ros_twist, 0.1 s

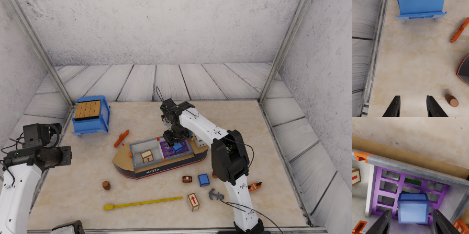R 386 -55 98, 13 8 -99, 51 -86 -1, 59. L 263 372 199, 53 13 -84, 12 -99 -8, 33. Camera -136 -49 865, 66 -1 -75, -2 -100 -1

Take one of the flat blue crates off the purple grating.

right_twist: {linear: {x: -0.005, y: 0.001, z: -0.031}, angular: {x: 0.00, y: 0.00, z: 0.00}}
right_gripper: {position: 0.060}
left_twist: {linear: {x: 0.000, y: 0.000, z: 0.000}, angular: {x: 0.00, y: 0.00, z: 0.00}}
left_gripper: {position: 0.034}
